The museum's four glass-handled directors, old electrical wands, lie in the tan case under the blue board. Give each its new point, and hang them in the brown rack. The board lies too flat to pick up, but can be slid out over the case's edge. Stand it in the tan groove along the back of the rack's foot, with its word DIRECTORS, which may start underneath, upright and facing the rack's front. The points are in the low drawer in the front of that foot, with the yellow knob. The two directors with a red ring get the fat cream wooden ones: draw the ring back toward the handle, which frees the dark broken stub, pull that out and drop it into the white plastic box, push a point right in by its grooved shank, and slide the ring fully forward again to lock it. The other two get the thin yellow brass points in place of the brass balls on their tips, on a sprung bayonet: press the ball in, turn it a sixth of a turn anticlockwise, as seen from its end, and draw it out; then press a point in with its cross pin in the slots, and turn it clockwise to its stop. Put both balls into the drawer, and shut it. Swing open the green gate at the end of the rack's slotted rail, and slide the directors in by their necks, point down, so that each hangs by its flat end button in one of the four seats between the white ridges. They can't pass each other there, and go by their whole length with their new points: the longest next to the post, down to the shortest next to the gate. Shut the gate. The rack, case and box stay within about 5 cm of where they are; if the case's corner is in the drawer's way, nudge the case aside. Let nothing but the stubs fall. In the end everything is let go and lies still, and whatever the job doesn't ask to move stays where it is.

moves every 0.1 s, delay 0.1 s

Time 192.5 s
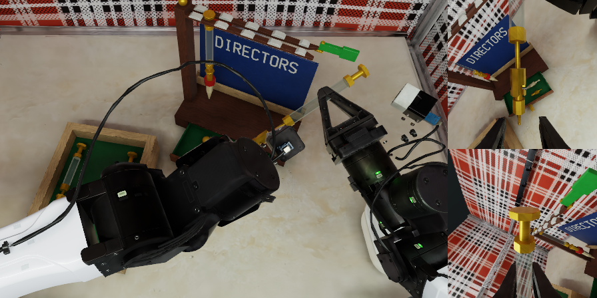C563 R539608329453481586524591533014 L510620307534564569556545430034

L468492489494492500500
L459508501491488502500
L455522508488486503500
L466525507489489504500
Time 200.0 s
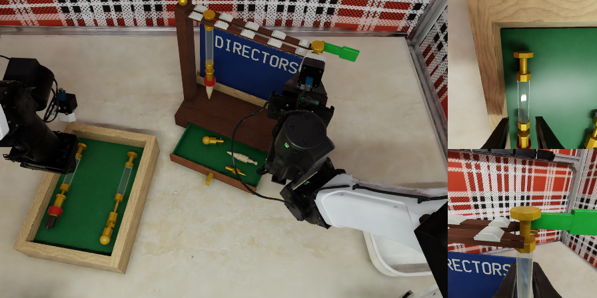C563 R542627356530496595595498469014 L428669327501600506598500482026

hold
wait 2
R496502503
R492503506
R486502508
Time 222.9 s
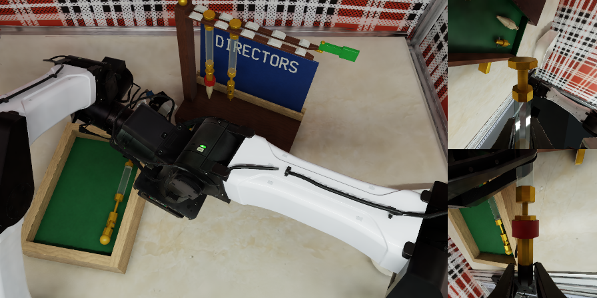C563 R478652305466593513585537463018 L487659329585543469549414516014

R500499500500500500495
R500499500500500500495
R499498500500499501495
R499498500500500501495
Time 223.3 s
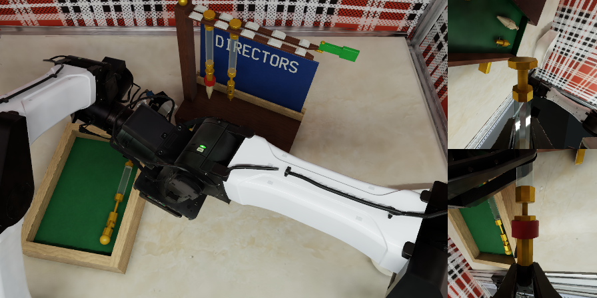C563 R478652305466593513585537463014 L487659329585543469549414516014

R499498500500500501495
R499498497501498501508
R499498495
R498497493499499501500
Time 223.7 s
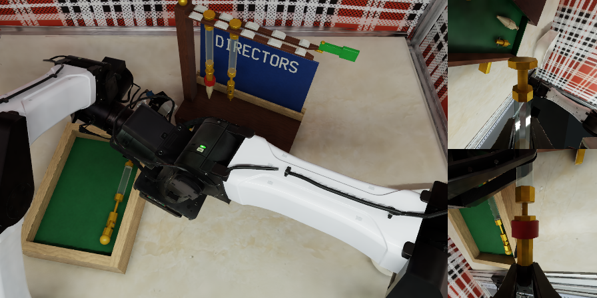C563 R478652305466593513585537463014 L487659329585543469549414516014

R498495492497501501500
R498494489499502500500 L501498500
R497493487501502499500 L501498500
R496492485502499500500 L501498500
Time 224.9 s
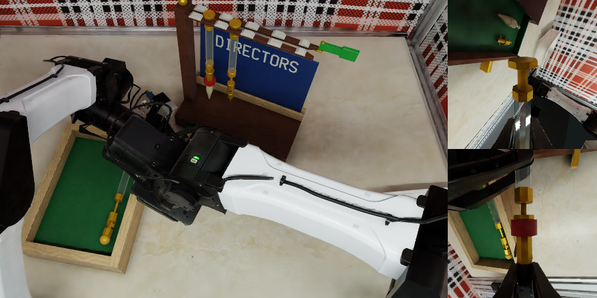C563 R477652304469593520584536461014 L487659328584543468550415516014

R492486469494495503500 L501499502
R493486470494495503500 L501499502
R493487471494495504500 L501499502
R496488480495497504500 L500498500
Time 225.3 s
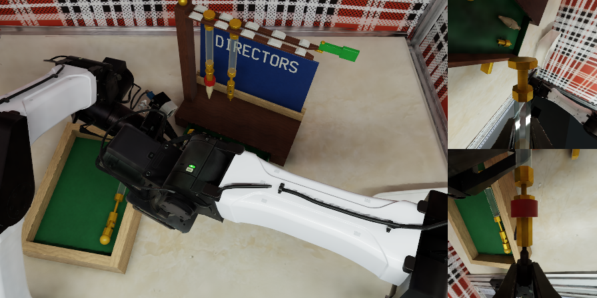C563 R476652300469593518585536462014 L487660329584543469550415516014

R499489488497499503500 L500498499
R501489494 L499499498
R502489496 L499499499
R501490498
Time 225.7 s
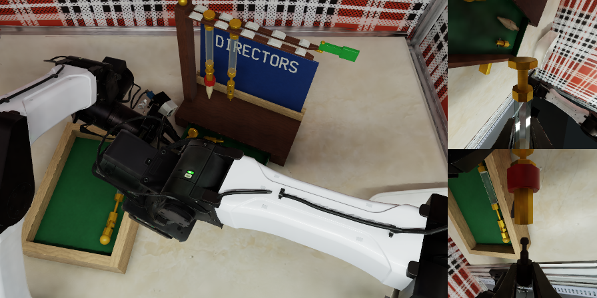C563 R475650296467593513585536462014 L488659329585543469549414517014

R500493499
R499497500
R498499501
R499499501
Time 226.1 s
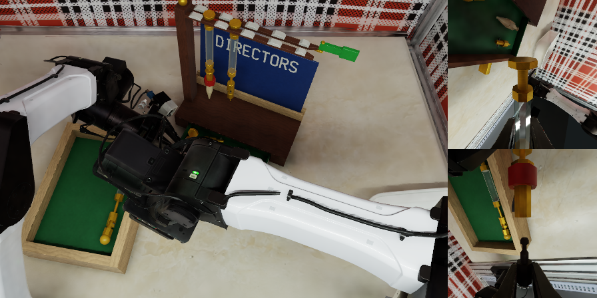C563 R475649295466593513585536462014 L488659329585542469549414516014

R499499502
hold
hold
hold
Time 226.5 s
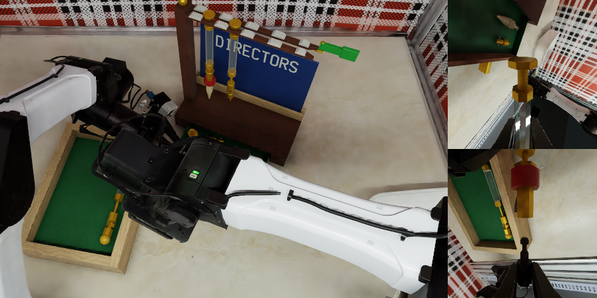C563 R475648295465593513585537462014 L487659329585542469549414516014

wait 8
R512501496502502497500
R524501491503505494500
R539504491504507491500
R548505493504508490500
R552506499505509489500
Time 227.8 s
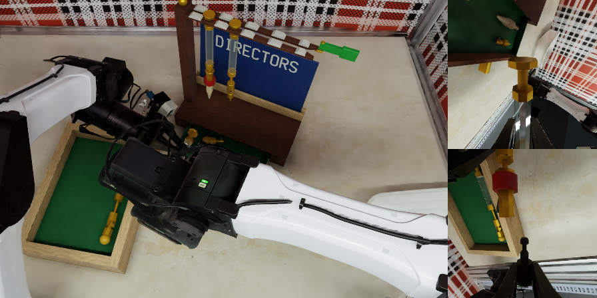C563 R483648294471594518585534460014 L487659329585542469549414516014

R540507501504507491500
R540509502504508491500
R544510502504508490500
R552511502504510489500
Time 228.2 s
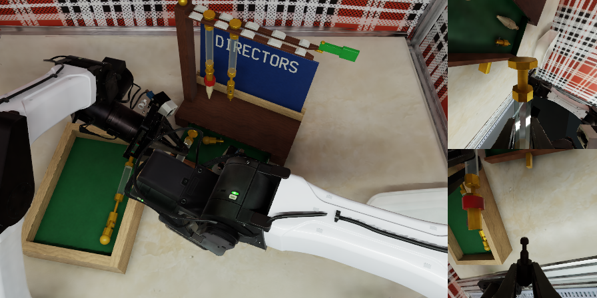C563 R492649293478595523585530457014 L487659329585542469549414516014

R542507503504508491500
R543507504504508491500
R545509503504508490500
R554512503504510488500
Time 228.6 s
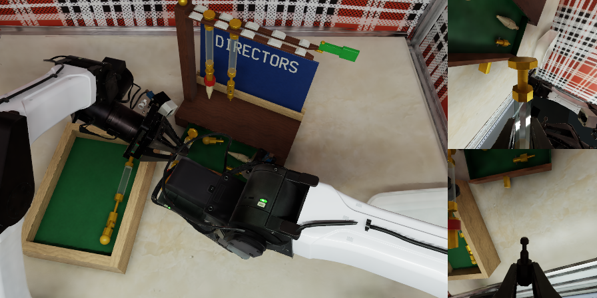C563 R505650294488595530583526452014 L487659329585542469549414516014

R543508502504508490500
R543508502504508490500
R546509502504508489500
R554511502504510488500
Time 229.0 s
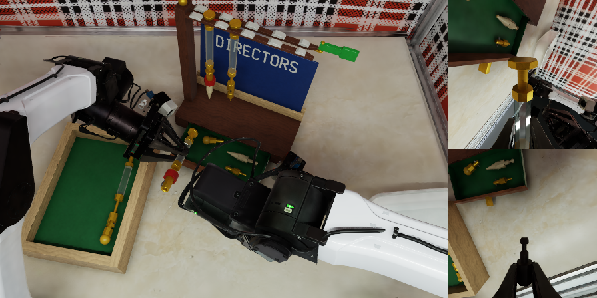C563 R515651295496594534582523447014 L487659329585542469549414516014

R544509502504508490500
R544508501504508489500
R546509501504508488500
R555511501504509487500
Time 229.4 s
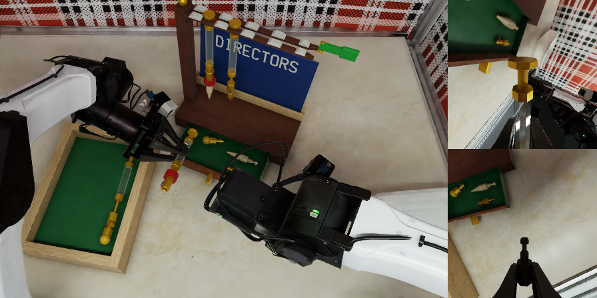C563 R527653296505592538579520442014 L487659329585542469549414516014

R545509500503507489500
R545508500503507489500
R546508500504508488500
R555511500504509486500
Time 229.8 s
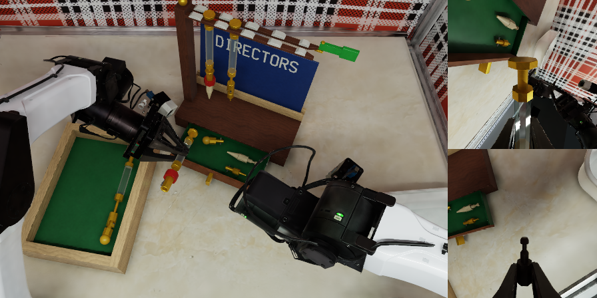C563 R540655298515590542575517436014 L487659329585542469549414516014

R544508499503507488500
R544507499503507488500
R546508499503506487500
R555510498503508485500
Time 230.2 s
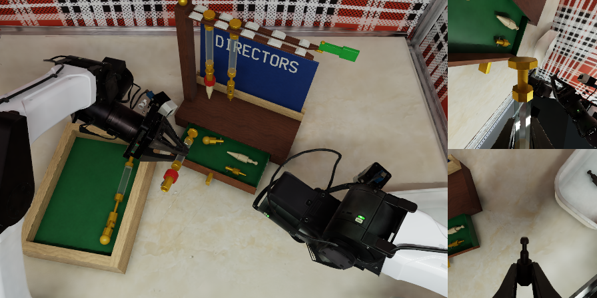C563 R552656298526586544570514430014 L487659329585542469549414516014

R543507498502505487500
R542506499502504487500
R545507499502504486500
R553510498503506485500
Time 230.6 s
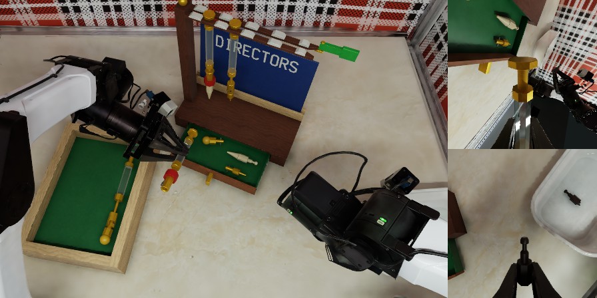C563 R563657299535582545566512426014 L487659329585542469549414516014

R540507498502504488500
R538506500502503488500
R541506501502503487500
R547508500502505486500
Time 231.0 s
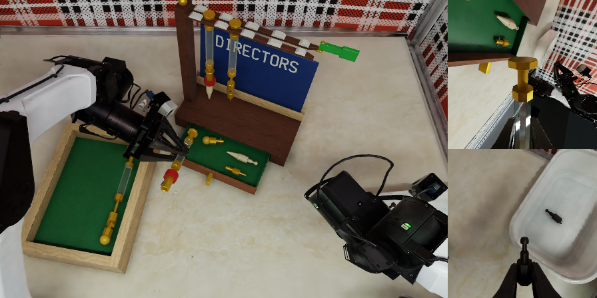C563 R576659299545577545561510421014 L487659329585542469549414516014

R537507500501503487500
R530505501501501488500
R526505502501500490500
R526506500500501491500
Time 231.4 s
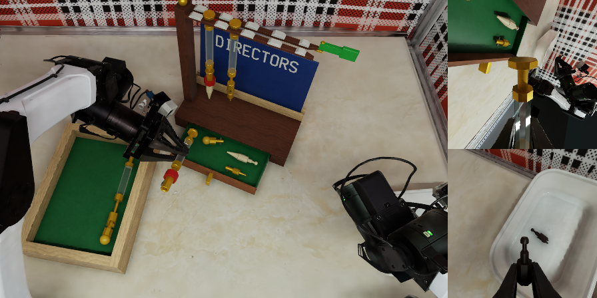C563 R588660299555571544556508417014 L487659329585542469549414516014

R523505500500501492500
R518505501500500492500
R515505500499500493500
R514505500499500494500
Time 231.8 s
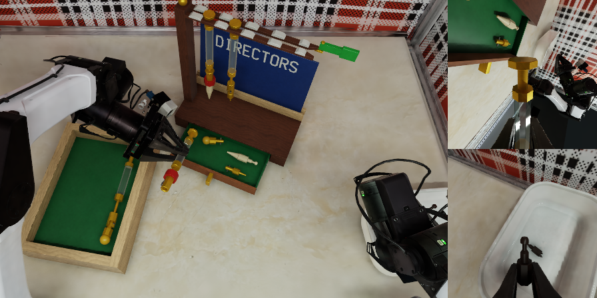C563 R593660300558568544554508416014 L487659329585542469549414516014

R513505499499500494500
R513505499499501494500
R512506499499501494500
R510505499499501495500
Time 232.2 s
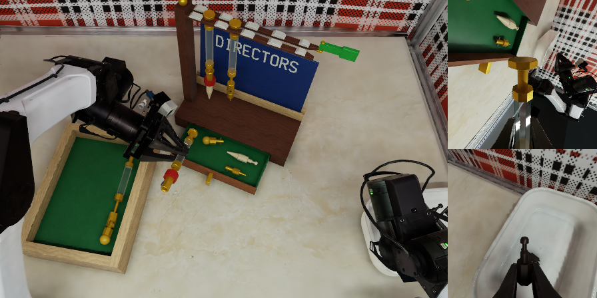C563 R596661300561566544553507416014 L487659329585542469549414516014

R507505498498500496500
R505505498498499497500
R504505497498500497500
R504505497
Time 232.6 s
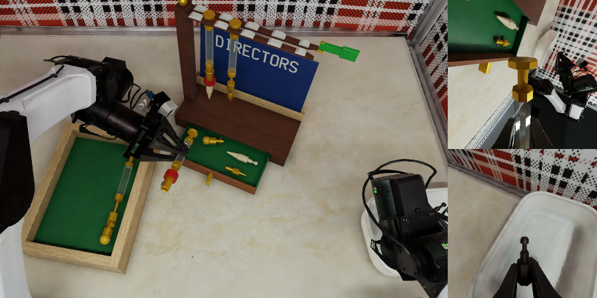C563 R597660301562564545554507416014 L487659329585542469549414516014

R504506496
R503505497
R502503498499500499522
R501501499500500499522
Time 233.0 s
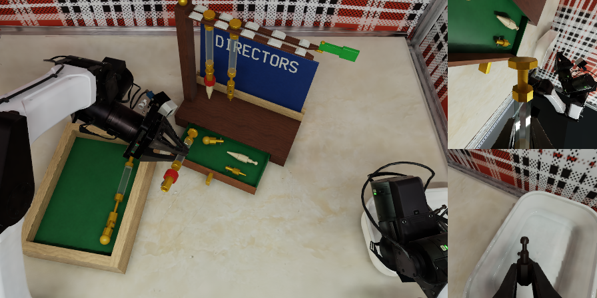C563 R598662300563564544554505416023 L487659329585542469549414516014

R501501500500500500513
hold
hold
hold
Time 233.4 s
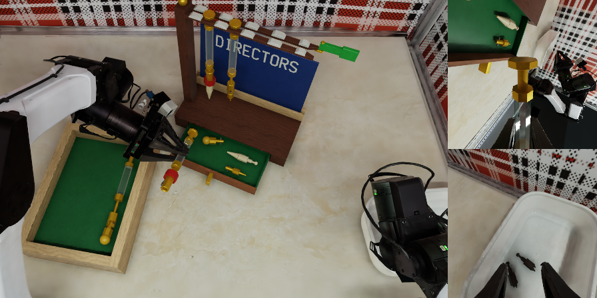C563 R599662300564564543553504416035 L487659329585542469549414516014

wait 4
R492492505500495500500
R485483510499490500500
R475485519499483499500
R466489527500478499500
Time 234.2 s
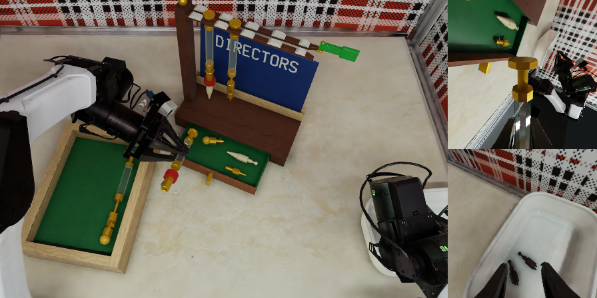C563 R596659302561563548559504420035 L487659329585542469549414516014

R461498530499475499495
R459502532499474500495
R458502533499473500495
R457503534500472500500
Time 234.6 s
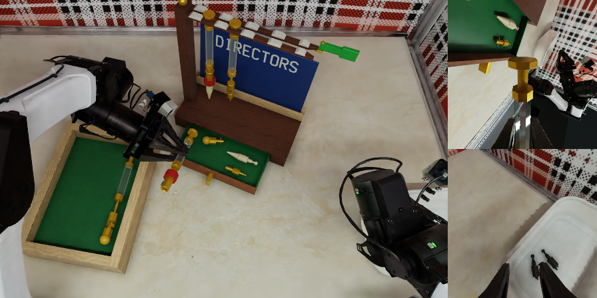C563 R586659309551563559575501434031 L487659329585542469549414516014

R456505532499471500500
R456505532499470500500
R455503530498470500495
R455502529498469499495
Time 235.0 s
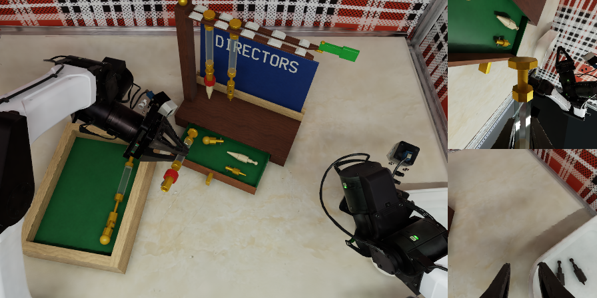C563 R575663318534565568591496459027 L487659329585542469549414516014

R454501527497469499500
R455499526497469500500
R454497525497469500500
R454493525498469500500
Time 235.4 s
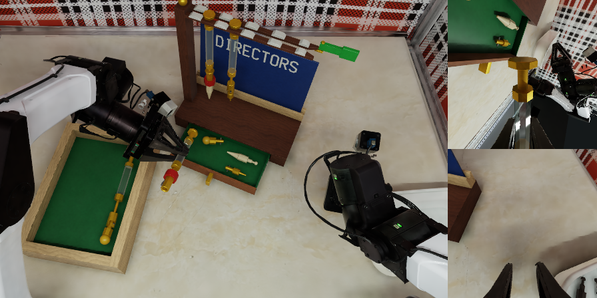C563 R565667323518571569598490486025 L487659329585542469549414516014

R455491525498470500500
R456492523497470500500
R457493521496470499500
R458493519495470499500
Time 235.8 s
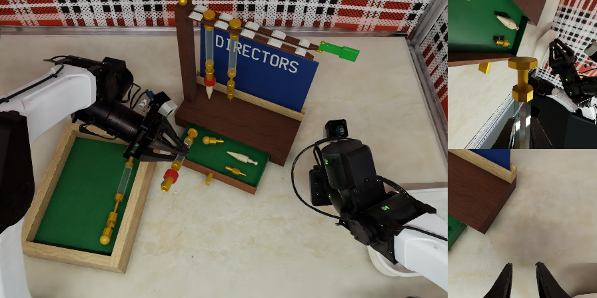C563 R554668328502575566598486513025 L487659329585542469549414516014

R459494516494470499500
R461496514493471498500
R463498510492471497500
R465501507491471496500
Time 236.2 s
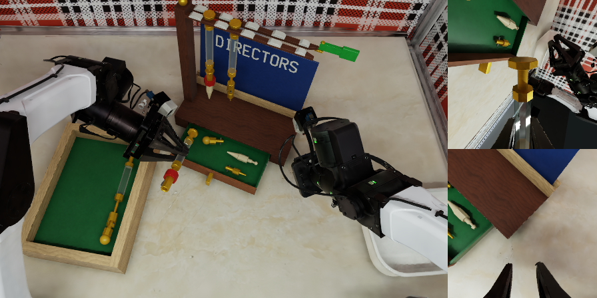C563 R545668332489580559591484539025 L487659329585542469549414516014

R465501505490471496500
R465502504489471496500
R466502504489471496500
R466503502488471496500
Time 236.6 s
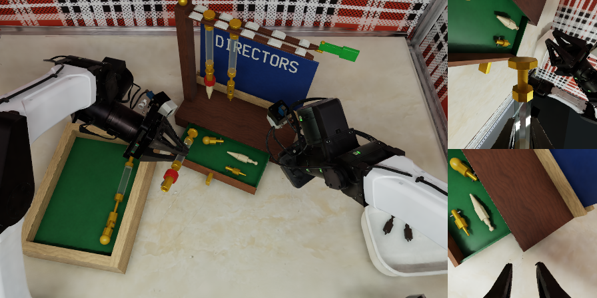C563 R537669336481586548577483561025 L487659329585542469549414516014

R466504500488471496500
R466505498488471496500
R467507496488473496500
R470509495489476496500
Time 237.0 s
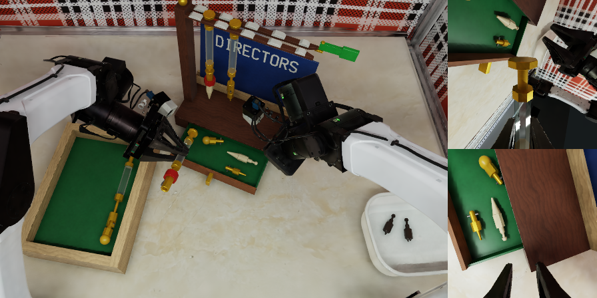C563 R530670339478591536561484578025 L487659329585542469549414516014

R476508494490481498500
R481509493492486500500
R485509493494490501500
R485509495495493502500
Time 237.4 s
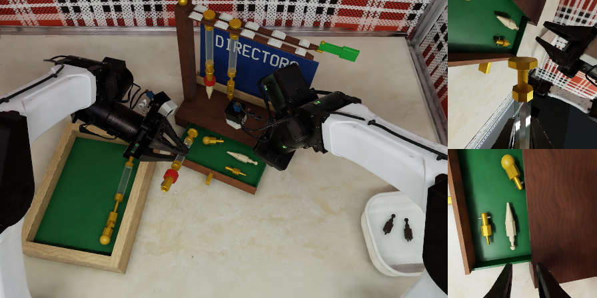C563 R526673339477594526547487587025 L487659329585542469549414516014

R484508497496494502500
R483508498496495503500
R483507499497495503500
R484506500497495504500
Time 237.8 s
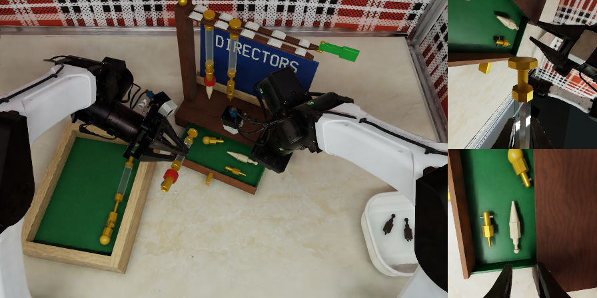C563 R525676338478595523544489589025 L487659329585542469549414516014

R484503501498496504500
R485500501499497504500
R486498501499497504500
R486498500499497504500
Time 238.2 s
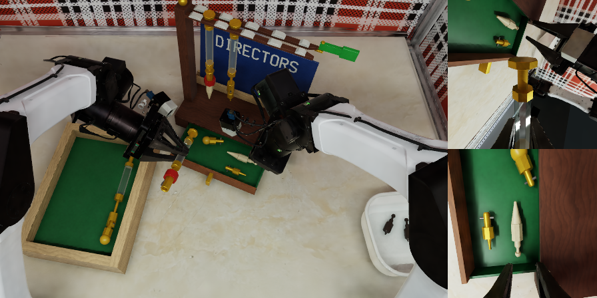C563 R524677338478595522543489590025 L487659329585542469549414516014

R486498500499497504500
R486498500499497504500
R488498500499498504500
R493500499498499503500
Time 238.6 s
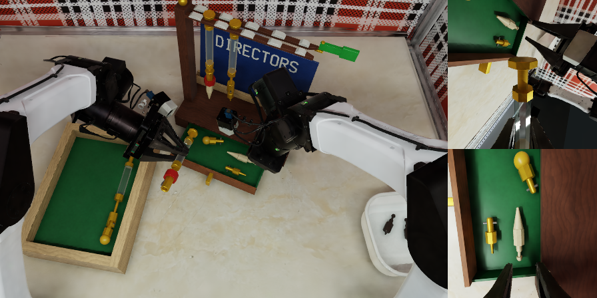C563 R522677339476595521542490590025 L487659329585542469549414516014

R497501499
hold
hold
hold
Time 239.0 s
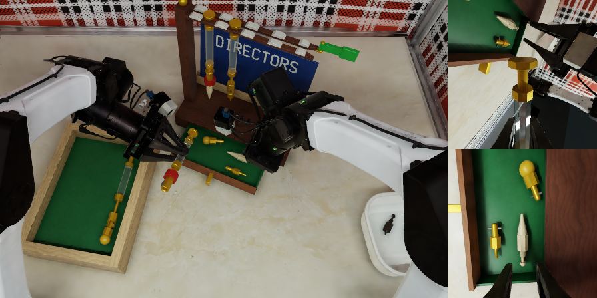C563 R521677338474594520541492591025 L487659329585542469549414516014

hold
R497506502500499499500
R493511503
R490514504
R491513504
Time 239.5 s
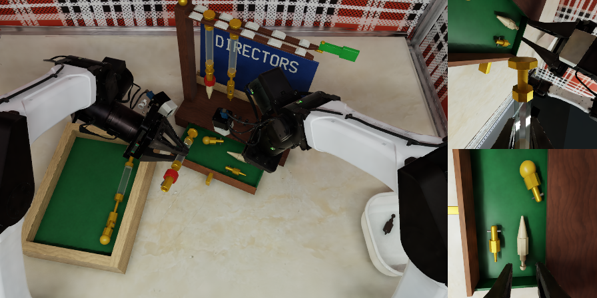C563 R519680339474595518540493591025 L487659329585542469549414516014

R493510505
R496507507
R496506507
R497507505
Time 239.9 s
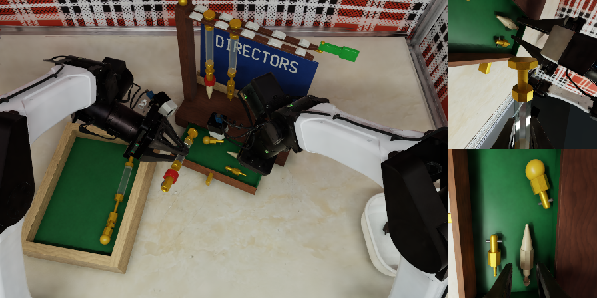C563 R518683339474595518539493592025 L487659329585542469549414516014

R497508505
R497507504
R498506503
R499503502
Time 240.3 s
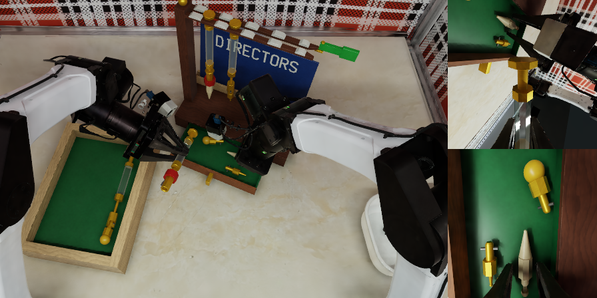C563 R517685340474595519539493592025 L487659329585542469549414516014

R499502502
R500502501
hold
hold
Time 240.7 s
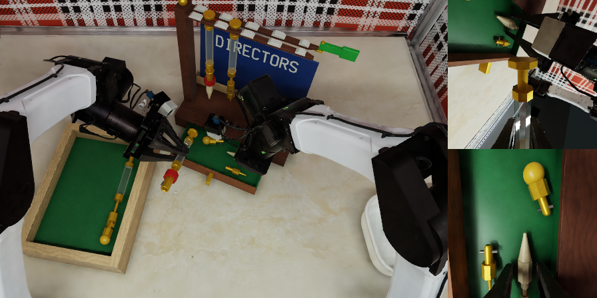C563 R516685341473594519539492592025 L487659329585542469549414516014

R501502500
R502502499
R502502499
R502502499
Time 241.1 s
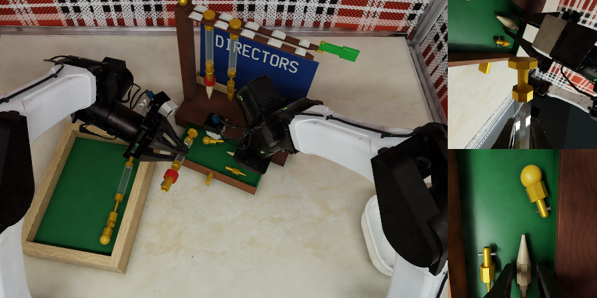C563 R516685341474594520540492591025 L487659329585542469549414516014

R501502498
R501502498
R501502498
R501502498
R501501498
hold
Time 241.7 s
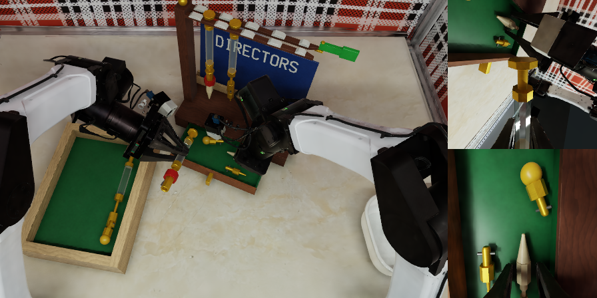C563 R517685341474595520540492591025 L487659329585542469549414516014

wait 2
R500500500500499500495
R500500500500499500495
R500500500500499500492
R500500500500499500492
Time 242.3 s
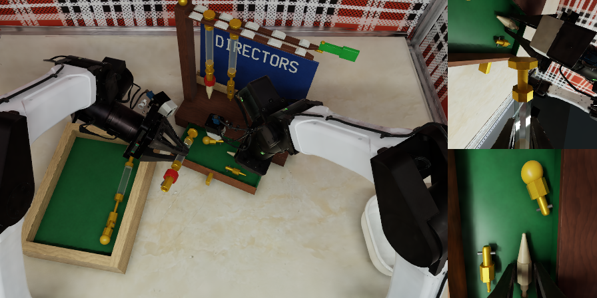C563 R517685341474595520540492591019 L487659329585542469549414516014

R500500500500500500493
R500500500500500500494
R500500500500500500495
R500500500500500500495
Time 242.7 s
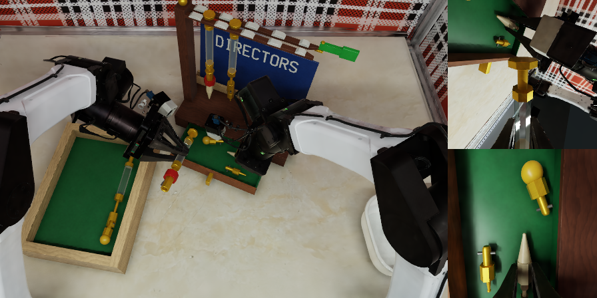C563 R517685341474595520540492591013 L487659329585542469549414516014

R500500500500500500506
hold
hold
hold
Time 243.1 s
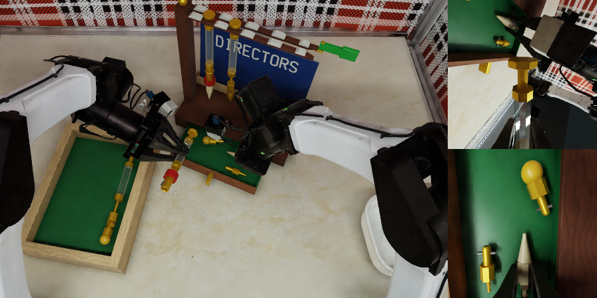C563 R517685341474595520540492591014 L487659329585542469549414516014

R500490500
R500480500
R500465500
R499450501
R498453504
R498462503503500502500
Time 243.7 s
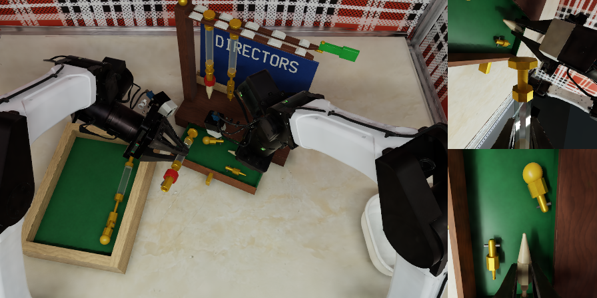C563 R517679341476595518540493591014 L487659329585542469549414516014

R500476500
R501484499
R500484501
R499484503503500502500
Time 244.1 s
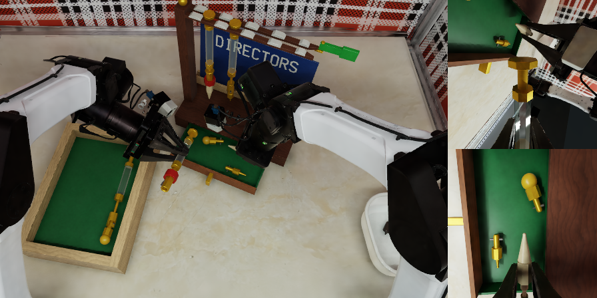C563 R517677340476596517540494591014 L487659329585542469549414516014

R498484504503500502500
R497485505503500502500
R498490504503500502500
R499497501
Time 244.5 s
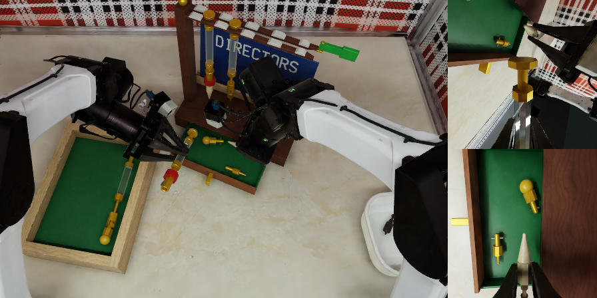C563 R516672341474595520540492591014 L487659329585542469549414516014

R500502499
R501504499
R501505499
R501505499
R501504499
